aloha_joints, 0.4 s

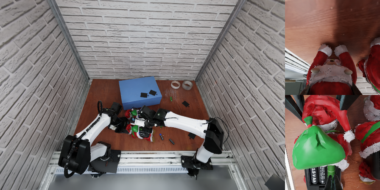R joints 64 101 80 -47 -5 -22, 170 71 124, 9 36 -93, 100 -7 7, 4. L joints -13 66 39 -55 33 -102, 160 171 94, -2 -57 -82, 100 -5 1, 48. Camera -135 83 886, 61 1 -79, 7 -100 4
[-0.220, 1.149, 0.675, -0.963, 0.584, -1.782, 0.51, 1.119, 1.769, 1.397, -0.819, -0.081, -0.386, 0.04]

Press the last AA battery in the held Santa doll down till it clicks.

[-0.220, 1.154, 0.671, -0.961, 0.585, -1.781, 0.46, 1.146, 1.753, 1.446, -0.959, -0.048, -0.374, 0.04]
